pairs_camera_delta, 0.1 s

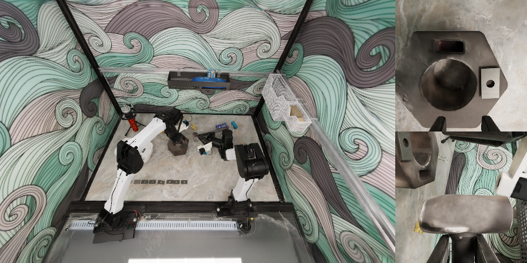R 17 35 909, -86 -29 43, -10 -72 -69, 20. L -132 53 923, 14 49 86, 71 56 -44, 34. Camera 882, 3 -63 -77

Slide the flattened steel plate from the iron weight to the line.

R: position x=+21 y=+10 z=-1 rotation rx=-2.1 ry=-1.4 rz=-1.8 grip=-20 | L: position x=+16 y=+10 z=+1 rotation rx=+0.0 ry=-1.5 rz=-1.5 grip=-1
